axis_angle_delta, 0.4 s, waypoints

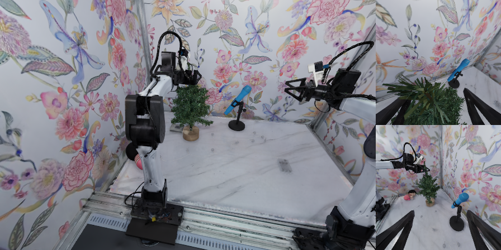R 469 -189 379, 34 94 0, 94 -34 -3, 94. L 508 254 389, 86 -46 -21, -44 -89 11, 94. Camera -261 136 653, 79 14 -59, 18 -98 0

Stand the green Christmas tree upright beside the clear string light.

right position: 0.0 0.0 0.0; rotation: -0.85 -0.41 -0.32 0.1
left position: 0.8 0.3 0.5; rotation: 0.41 -0.76 0.51 2.1
